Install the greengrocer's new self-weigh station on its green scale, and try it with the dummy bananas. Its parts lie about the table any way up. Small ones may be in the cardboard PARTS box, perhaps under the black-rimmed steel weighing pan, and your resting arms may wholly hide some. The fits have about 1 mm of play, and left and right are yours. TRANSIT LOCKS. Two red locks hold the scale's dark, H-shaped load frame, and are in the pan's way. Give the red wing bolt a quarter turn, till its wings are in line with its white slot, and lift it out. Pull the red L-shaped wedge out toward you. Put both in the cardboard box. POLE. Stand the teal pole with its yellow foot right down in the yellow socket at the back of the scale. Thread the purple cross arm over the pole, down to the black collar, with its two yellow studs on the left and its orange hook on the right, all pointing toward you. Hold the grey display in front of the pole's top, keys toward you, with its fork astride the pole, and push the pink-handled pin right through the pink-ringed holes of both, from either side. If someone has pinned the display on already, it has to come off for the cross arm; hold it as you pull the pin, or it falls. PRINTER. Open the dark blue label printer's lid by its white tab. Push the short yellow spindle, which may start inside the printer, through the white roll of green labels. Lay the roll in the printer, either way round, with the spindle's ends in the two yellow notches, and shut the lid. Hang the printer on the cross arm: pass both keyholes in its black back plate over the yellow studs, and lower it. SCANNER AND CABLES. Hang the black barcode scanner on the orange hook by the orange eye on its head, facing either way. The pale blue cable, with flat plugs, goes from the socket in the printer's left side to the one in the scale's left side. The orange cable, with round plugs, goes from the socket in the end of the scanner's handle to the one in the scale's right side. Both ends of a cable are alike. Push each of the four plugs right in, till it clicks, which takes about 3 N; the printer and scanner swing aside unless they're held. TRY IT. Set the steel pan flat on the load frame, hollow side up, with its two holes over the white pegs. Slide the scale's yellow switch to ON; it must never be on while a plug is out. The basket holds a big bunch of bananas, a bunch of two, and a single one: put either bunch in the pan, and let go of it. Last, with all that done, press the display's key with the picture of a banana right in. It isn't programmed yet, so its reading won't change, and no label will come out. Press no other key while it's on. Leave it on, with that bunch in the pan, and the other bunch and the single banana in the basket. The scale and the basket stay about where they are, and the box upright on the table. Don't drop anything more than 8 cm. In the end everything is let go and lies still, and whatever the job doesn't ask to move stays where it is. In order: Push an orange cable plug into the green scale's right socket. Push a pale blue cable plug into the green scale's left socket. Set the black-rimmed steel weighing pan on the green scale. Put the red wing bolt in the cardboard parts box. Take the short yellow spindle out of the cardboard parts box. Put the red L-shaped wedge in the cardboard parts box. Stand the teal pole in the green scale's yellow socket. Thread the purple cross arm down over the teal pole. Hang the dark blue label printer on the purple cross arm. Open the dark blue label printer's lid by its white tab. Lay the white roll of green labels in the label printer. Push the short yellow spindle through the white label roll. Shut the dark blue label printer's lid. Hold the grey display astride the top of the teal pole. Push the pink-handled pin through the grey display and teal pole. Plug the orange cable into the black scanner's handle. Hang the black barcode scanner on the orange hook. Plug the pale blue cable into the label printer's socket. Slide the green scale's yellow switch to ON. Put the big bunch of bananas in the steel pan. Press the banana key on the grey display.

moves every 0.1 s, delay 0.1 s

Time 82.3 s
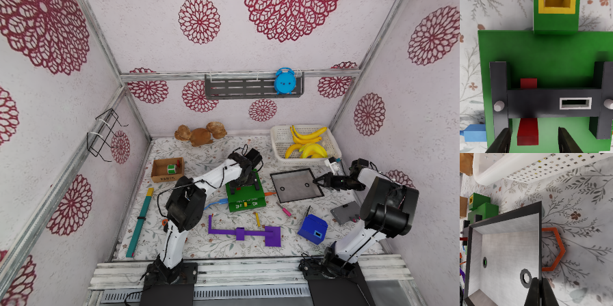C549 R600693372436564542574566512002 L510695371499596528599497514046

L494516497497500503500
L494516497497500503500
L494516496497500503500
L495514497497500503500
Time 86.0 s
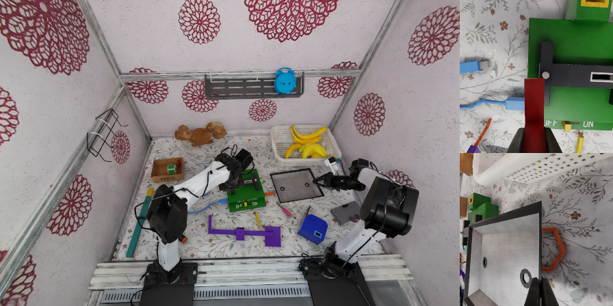C549 R600693372436564542574566512002 L494685362494596526598500520019

L461495518505500502490
L474493516505501501490
L474492517506501500490
L472494517506501500490
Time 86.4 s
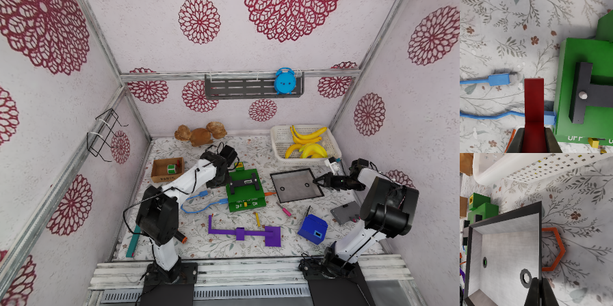C549 R600693372436564542574566512002 L483685366492596527598502522019

L464494519506500501490
L473493516505501500490
L475493517506501500490
L473493517506502500490
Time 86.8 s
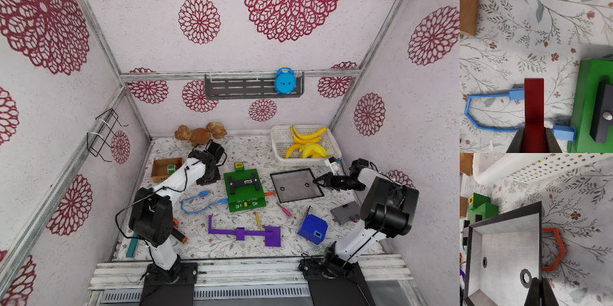C549 R600693372436564542574566512002 L472685371491595529597502524019

L465494520506501500490
L474493517505501500490
L476493517505501499490
L476494518505502499490
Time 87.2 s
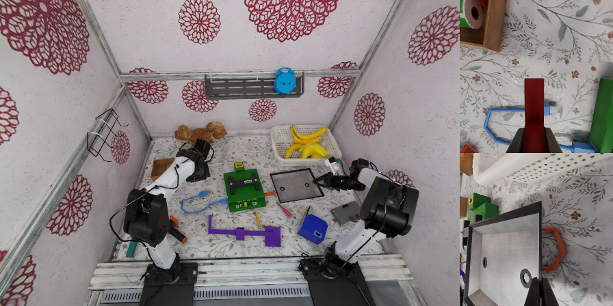C549 R600693372436565542574566512002 L460685375488594532596503527019

L470494520506501499490
L475495517505501499490
L477496517505502499490
L477498518505503498490
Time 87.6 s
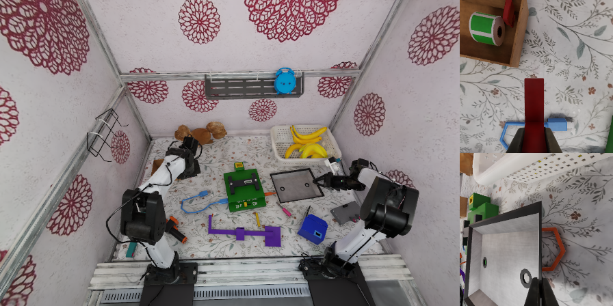C549 R600693372436565542574566512002 L448684380486593534596504529019

L470499522506502498490
L476500519505501499490
L478503520504502499490
L477507521504502499490
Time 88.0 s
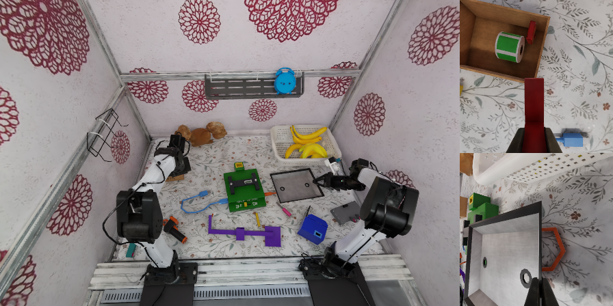C549 R600693372436565542574566512002 L437683384485592537595503531019

L472509525504502499490
L476507523504501499490
L476505525505502499490
L476502528507502499490
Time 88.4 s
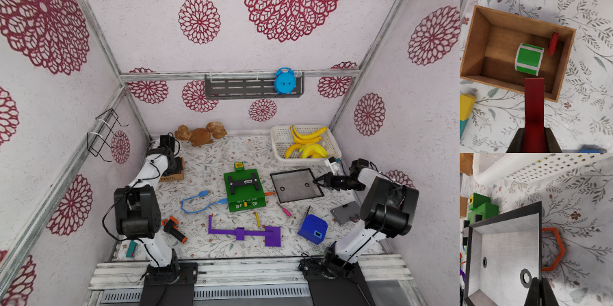C549 R600693372436565542574566512002 L427687386484592537594504533019

L469501532508502499490
L475499529507501499490
L475499530507502500490
L474500531508502500490
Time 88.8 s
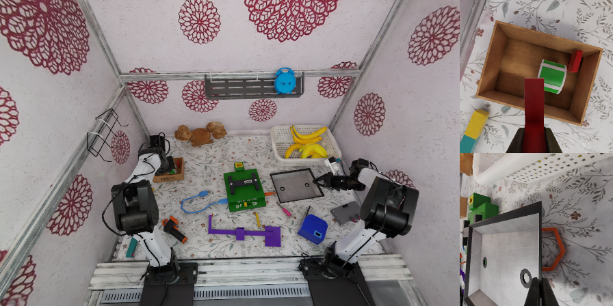C549 R600693372436565542574566512002 L416689391483591538594503535019

L469501533508502500490
L465506531508500500490
L467508531507501500490
L479512527507502500490
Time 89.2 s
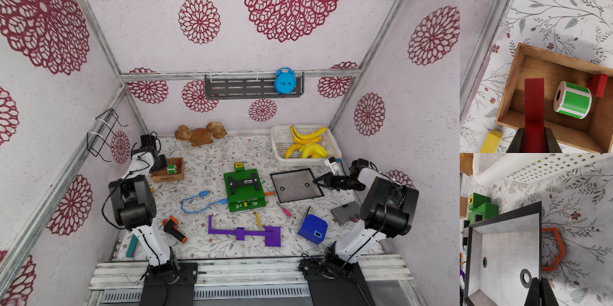C549 R600693372436565542574566512002 L404692395481590540593503538019

L489514525507503499490
L498515520506503499490
L502519517505503499490
L503524513504503499490
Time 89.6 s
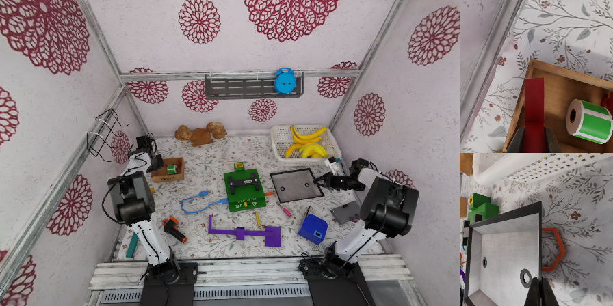C549 R600693372436565542574566512002 L401696399480588543593503537019

L504525510503502498490
L504522510503502498490
L503514511503502499490
L502512511503502499490
